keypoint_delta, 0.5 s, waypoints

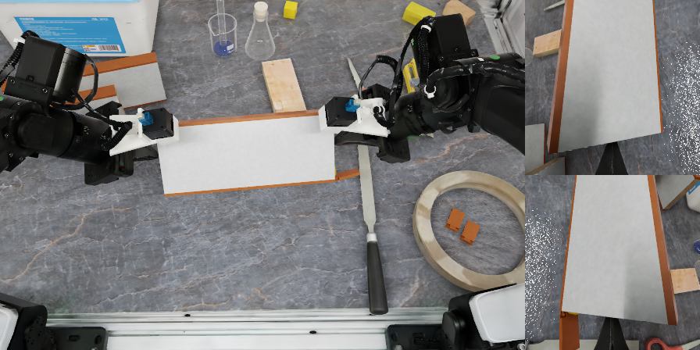R 130 583 399, -66 73 16, -8 -28 96, 0. L -155 589 372, 59 76 27, 10 26 -96, 0. Camera 727, 2 87 50, 100 -2 0

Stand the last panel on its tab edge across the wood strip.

R493499530479441587480421574 L540487552511446579514427568
